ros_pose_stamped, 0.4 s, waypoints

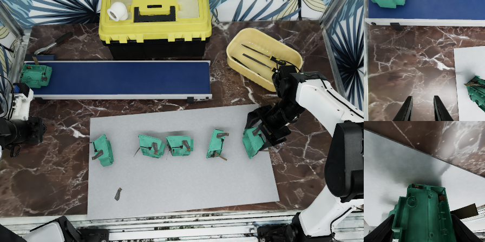R 281 -219 68, -21 37 -91, -88 -47 1, 71. L 288 393 143, 42 -1 -91, 0 -100 1, 31. Camera -4 6 871, 39 -1 -92, -2 -100 0
right_pose: {position: {x: 0.2813, y: -0.2186, z: 0.0677}, orientation: {x: -0.838, y: 0.501, z: 0.187, w: 0.107}}
right_gripper: {position: 0.0708}
left_pose: {position: {x: 0.2880, y: 0.3933, z: 0.1434}, orientation: {x: 0.976, y: 0.000, z: 0.216, w: 0.006}}
left_gripper: {position: 0.0306}

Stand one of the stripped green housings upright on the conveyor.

right_pose: {position: {x: 0.2773, y: -0.2198, z: 0.0820}, orientation: {x: -0.838, y: 0.502, z: 0.187, w: 0.107}}
right_gripper: {position: 0.0567}
left_pose: {position: {x: 0.2880, y: 0.3932, z: 0.1435}, orientation: {x: 0.976, y: 0.000, z: 0.216, w: 0.007}}
left_gripper: {position: 0.0310}
